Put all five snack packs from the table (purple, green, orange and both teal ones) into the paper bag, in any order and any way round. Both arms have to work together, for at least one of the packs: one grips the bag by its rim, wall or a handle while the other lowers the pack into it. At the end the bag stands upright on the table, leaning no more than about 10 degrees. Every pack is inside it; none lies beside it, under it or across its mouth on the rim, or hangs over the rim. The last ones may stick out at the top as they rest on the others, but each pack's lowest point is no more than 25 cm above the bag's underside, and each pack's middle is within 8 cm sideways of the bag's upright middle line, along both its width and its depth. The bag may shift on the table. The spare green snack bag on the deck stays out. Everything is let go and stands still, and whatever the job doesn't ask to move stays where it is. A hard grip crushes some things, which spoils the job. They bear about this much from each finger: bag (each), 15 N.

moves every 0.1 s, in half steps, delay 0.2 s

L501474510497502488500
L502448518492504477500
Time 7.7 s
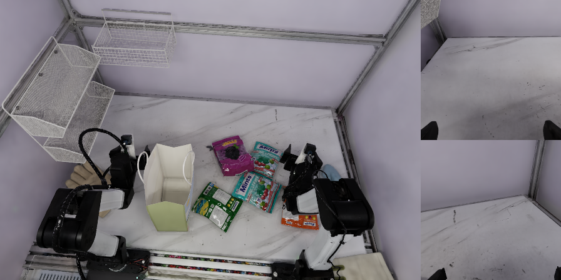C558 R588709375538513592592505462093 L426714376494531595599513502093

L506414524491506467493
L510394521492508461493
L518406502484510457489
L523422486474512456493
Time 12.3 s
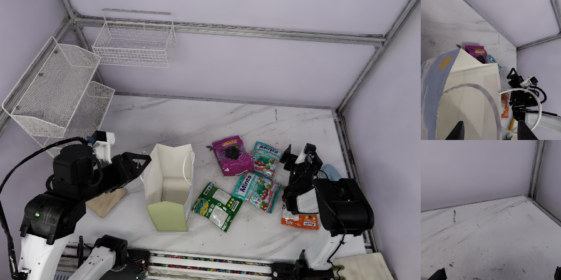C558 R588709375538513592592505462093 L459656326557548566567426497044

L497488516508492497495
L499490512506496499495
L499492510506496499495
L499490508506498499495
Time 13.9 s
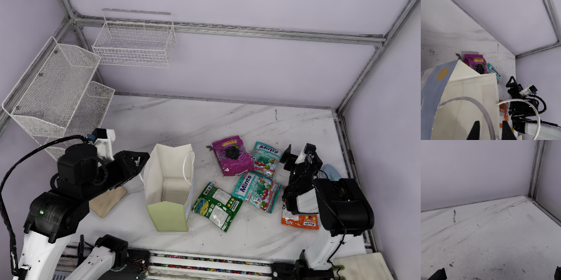C558 R588709375538513592592505462093 L459655330554545571567426497015

L500498500500500500495
hold
hold
hold
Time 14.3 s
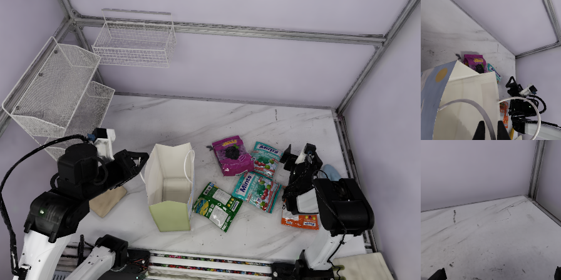C558 R588709375538513592592505462093 L459655330554545571567426497008

hold
L500500498500500500495
L500500498500500500495
L500500498500500500495
L500500498500500500507
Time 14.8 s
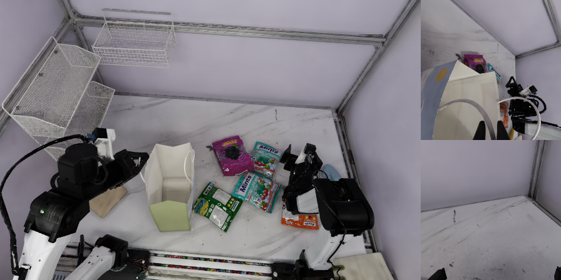C558 R588709375538513592592505462093 L459655330554545571567426497007

hold
R475486490497494492500 L509484509500504504500
R452472478495490484500 L518468520501508510500
R437460472492486481500 L521460528501508512500
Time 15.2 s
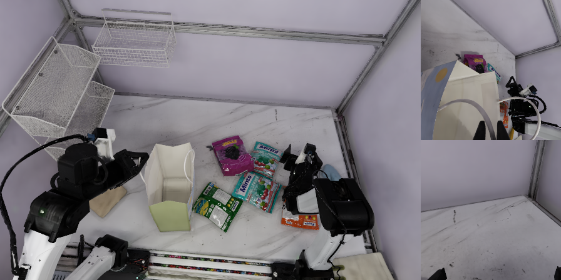C558 R588709375537513592592505462093 L459655330554545571567426497007

R431454466494486476500 L528468538502512520500
R434468460491486473500 L530480539502514524500
R438490456487488469500 L530484539502514526500
R441500449485488467500 L532490543505518528500
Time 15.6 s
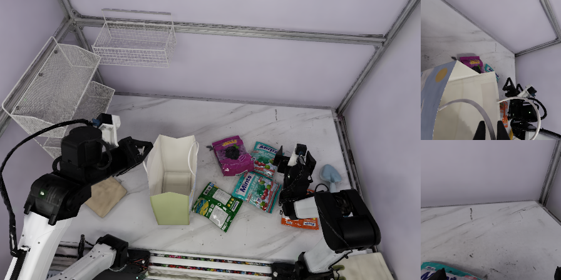C558 R576704370529512595596497471093 L463648335555548568570429494007

R443498447489488465500 L534496545505520532500
R451494450491490467500 L530498537507518530500
R453496448493488467500 L531500533509520531500
R455498444493488465500 L533506531509522533500
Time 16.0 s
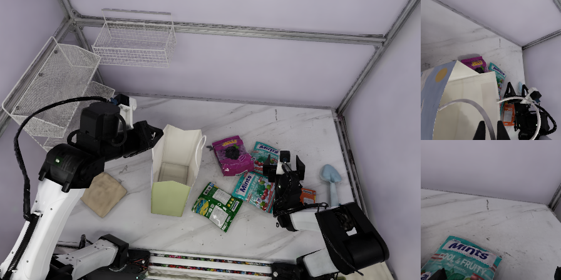C558 R564705362520515597597481483093 L468646344554555563578438487007

R461498449493490469500 L529506527507520531500
R463498445495490464495 L529514527509522533500
R462500441495490462495 L526522526509524535500
R473502448495492466500 L520520520509520529500
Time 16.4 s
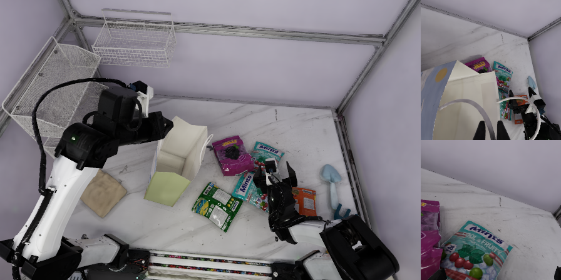C558 R555706353512516598594466494093 L474645350553560560583450476007

R473502446495492464500 L518526520511524531500
R473502442494492458500 L516532519513526533500
R480502454495494466500 L513524513511522527500
R484504455493494465495 L511530511513524529500
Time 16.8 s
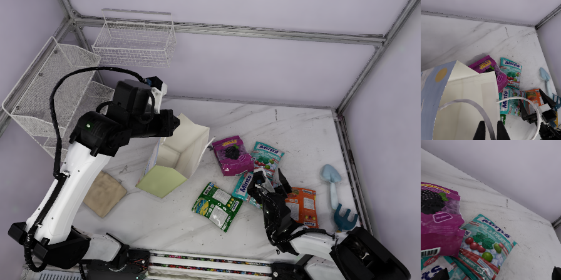C558 R547706344505516599587451503089 L477648354551565556586463465007

R483510451492492459495 L509536511515528531500
R471512442490484453495 L513548505519530534500
R473516442489482451500 L516564501519530536500
R481520448491484449500 L529570489519524534500
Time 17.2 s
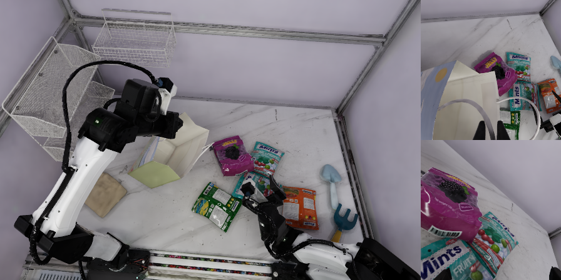C558 R541707335499518598577438513084 L478651356549568554585476453007

R483518449493482448500 L534556481523518528500
R484516453495482448500 L540546474520510522500
R486512455497480450500 L540548476518502518500
R486510457500478452500 L524538494513496513500
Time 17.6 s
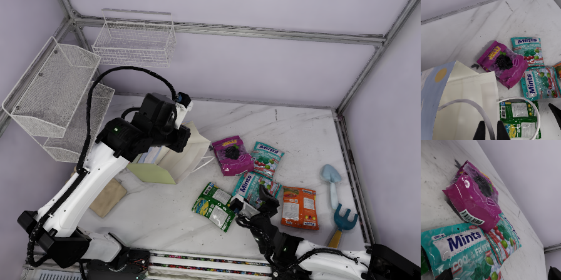C558 R535711326489524597558423525083 L483661353546572552580493440007

R486506457502478452500 L507526505509494507500
R486506459504476453500 L495514511504492504500
R486508461506476453500 L491512509502492502500
R489508465506478457500 L493512507500494502500
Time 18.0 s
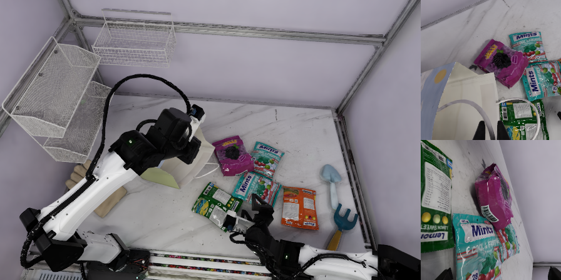C558 R532715317481529594534412534083 L488665350543571555578501437008

R489510469508480461500 L493512507
R494506478507484469500 L494510503
R497510486508490475500 L494508501
R501512492506494479500 L494508499
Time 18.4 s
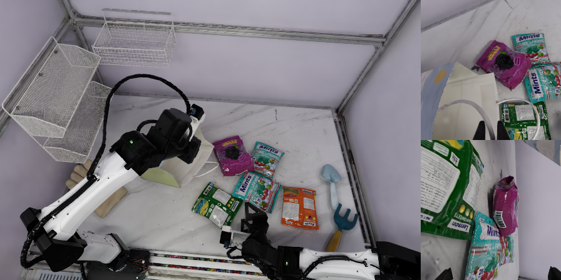C558 R530718311473532591511407536083 L488665351542571557579502439008

R501514494506494483500 L496508498
R500510496507496487500 L496508498
R498506496507496491500 L496508498
R493504495505494493500 L498508496
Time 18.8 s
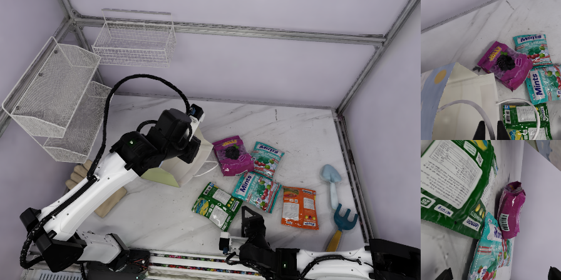C558 R530722309471535589497407535083 L488666351542570558579503439008

R496502496506496495500 L498508496
R498498498506498497500 L500508496
R498496500 L500506496
R500492500 L500508496
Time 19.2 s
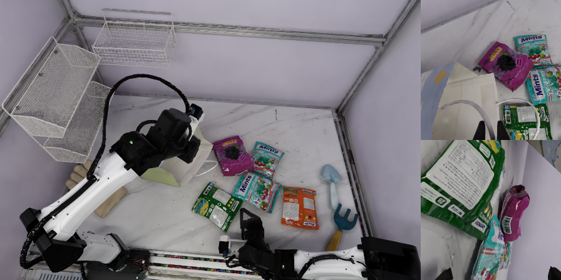C558 R530724308470535589492406534083 L487666351542570558580503440008

R500492502 L500506496
R502492502 L500506496
R502494502 L500506496
R502494502 L500506496
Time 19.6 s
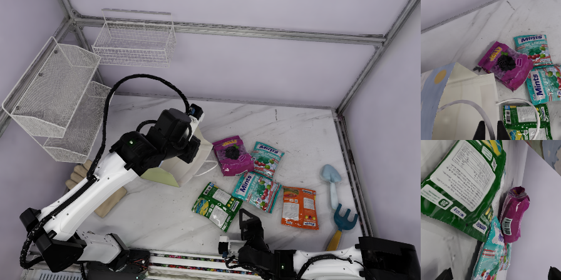C558 R529724308469535589492406534083 L487666351542570558580503440008

R502496500 L500506496
L500506496
L500506496
L500504498
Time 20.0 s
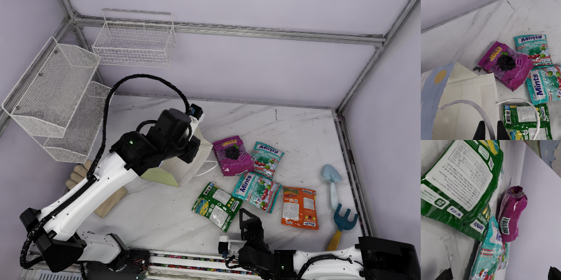C558 R529723308470534589492406533083 L487666351542570558580503440008

L500504498
L500504498
L498504498
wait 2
R496512504
R493524507
R487532509
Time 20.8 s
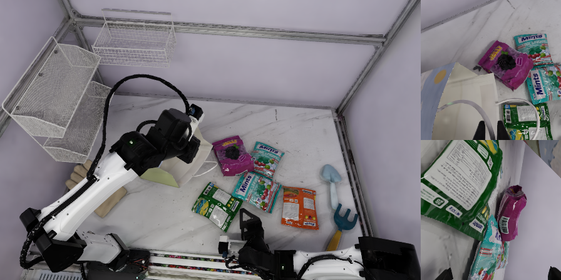C558 R530723308470533590492406532083 L487666351541570558580503440008

R481528510
R475520514499500508500
R473518517499498512500
R466510527499498512500
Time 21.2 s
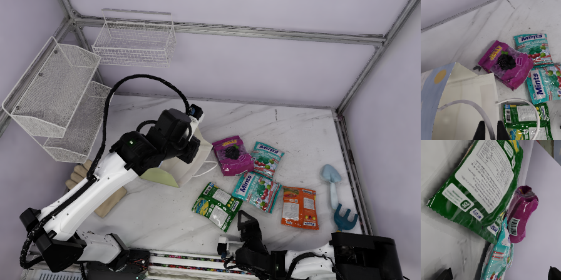C558 R530730308472535590488406533083 L487666351541571558580503440008

R461512536499496506500
R456512542496492500500
R450510547494490499500
R441512536494482497500
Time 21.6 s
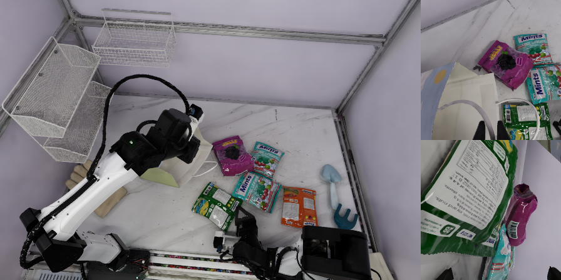C558 R526730314475530592495405530082 L487666351541571558580503440008

R434512526493476495500
R427512511493470495500
R426514503493470495500
R437514496494472497500
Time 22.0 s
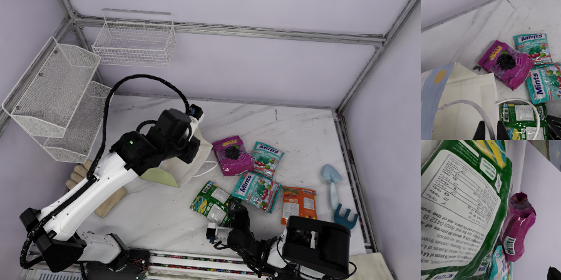C558 R519730320471531591494405530081 L487666351541571558580503440008

R444514497494476497500
R452514498494478497500
R454514500493480495500
R460516502495482494500
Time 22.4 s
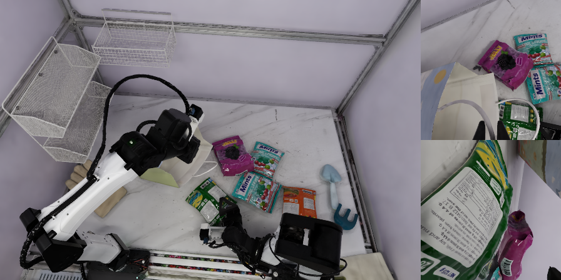C558 R513730320464531588492405530081 L487666351541571558580503439008

R468516501495484494500
R476512502495488494495
R482510502493490495495
R484506503496492496495
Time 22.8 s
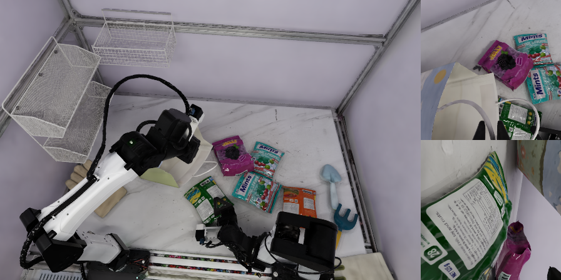C558 R508731321459531586490405530080 L487666351541571558580503439008

R484500505496492496495
R487496507496494498495
R487492507496494498495
R487490507498494500495
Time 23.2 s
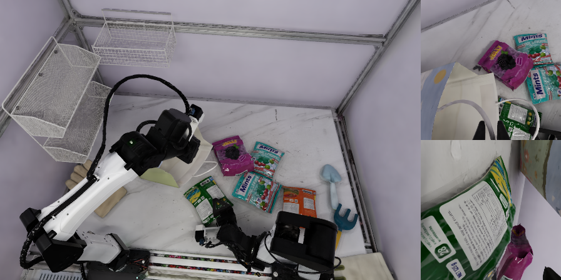C558 R508731320459533585488406531073 L487666351541571558580503439008

R487490507498496502495
R485488507500496502495
R485486507500496504495
R485484507500496504495
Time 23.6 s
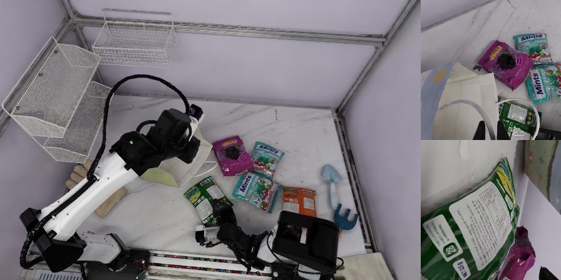C558 R508732320458535584486406532066 L487666351541571558580503439008

R487484507501498506495
R490488505500498504495
R494496503500498502495
R498500500500500500495
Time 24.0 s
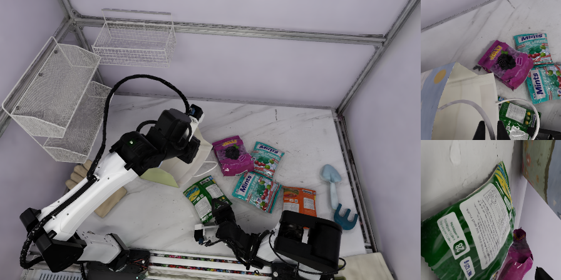C558 R506731321457535583486406532060 L487666351541571557580503439008

R500500500500500500495
R500500500500500500495
R500500500500500500495
R500500500500500500495
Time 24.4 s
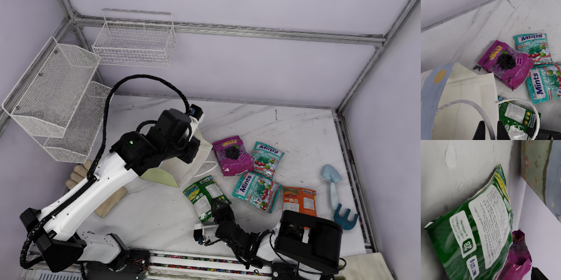C558 R506730321456535583487406532053 L487666351541571557580503439008

R500500500500500500495
R500500500500500500495
R500500500500500500495
R500500500500500500495
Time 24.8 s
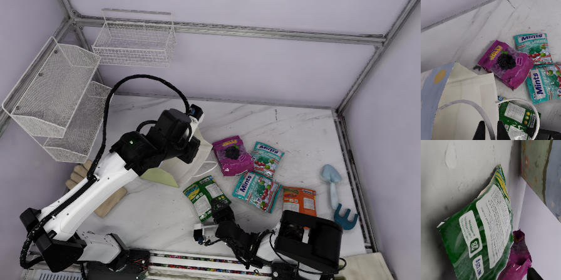C558 R506730321456535583487406532045 L487666351541571557580503439008

R500500500500500500495
R500500500500500500495
R500500500500500500495
R500500500500500500495
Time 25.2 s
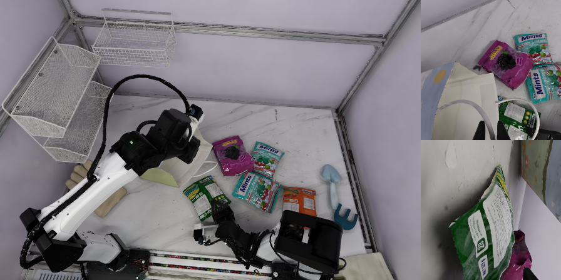C558 R506730321456535583487406532039 L487666351541571557580503439008

hold
hold
hold
hold
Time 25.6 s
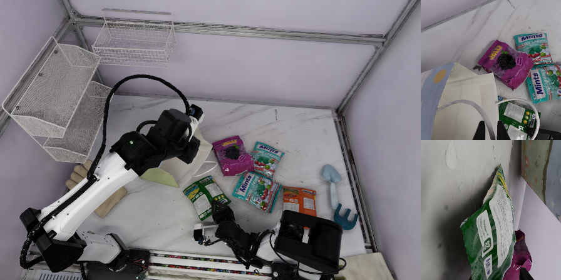C558 R506730321456535583486406532034 L487666351541571557580503439008

R500500500500500500495
R500500500500500500495
R500500500500500500495
R500500500500500500495
R500500500500500500495
R500500500500500500495
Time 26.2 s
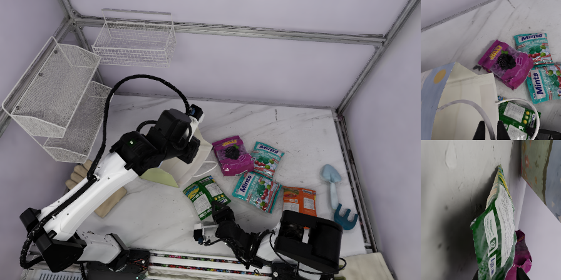C558 R506730321456535583486406532027 L487666351541571557580503440008

R500500500500500500495
R500500500500500500495
R500500500500500500495
R500500500500500500495
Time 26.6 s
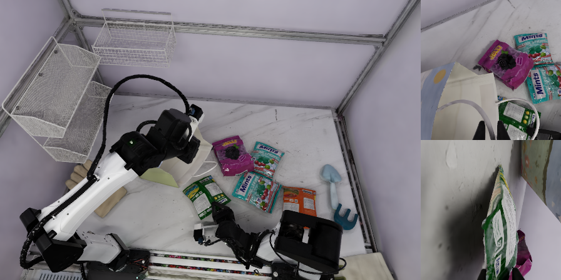C558 R506730321456535583486406532020 L487666351541571557580503440008

R500500500500500500495
R500500500500500500495
R500500500500500500495
R500500500500500500495
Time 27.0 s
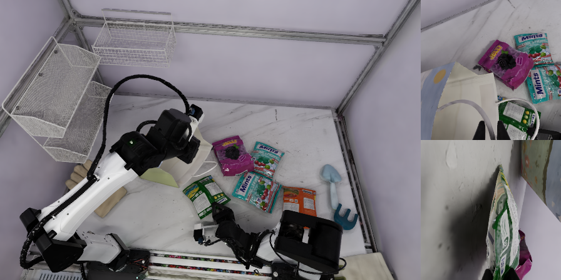C558 R506730321456535583486406532013 L487666351541571557580503440008

hold
hold
hold
R500500500500500500495
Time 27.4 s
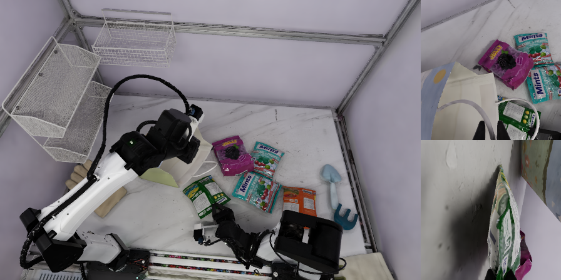C558 R506730321456535583486406532011 L487666351541571557580503440008

R500500500500500500507
hold
hold
hold
R486476501500500498500
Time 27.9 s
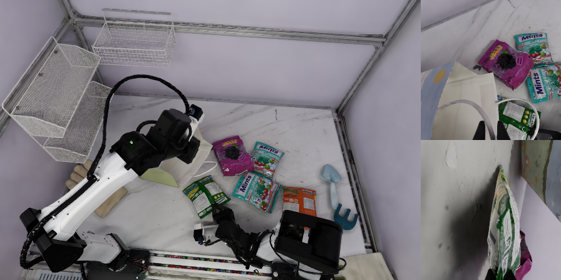C558 R506730321456535583486406532010 L487666351541571557580503440008

R474454502500498496500
R474436500497494492500
R482430498495494488500
R501442490492490481500
R515454485489488473500
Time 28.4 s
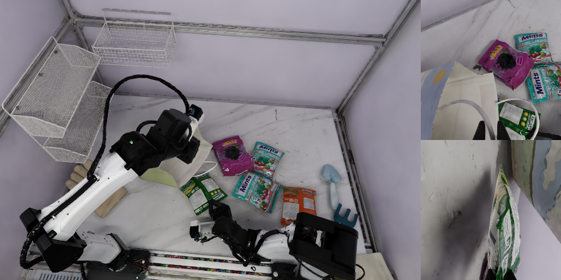C558 R502720322455535582487406532010 L487666351541571557580503440008

R530462481487488469500
R536462481485486469500
R546460480483488471500
R552458479483486471500
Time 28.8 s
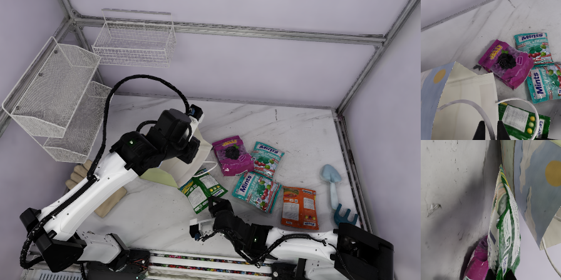C558 R503710320453541579478409534010 L487666351541571557580503440008

R558456475481486472500
R562454472479486472500
R564450470478486474500
R565446468476484474500
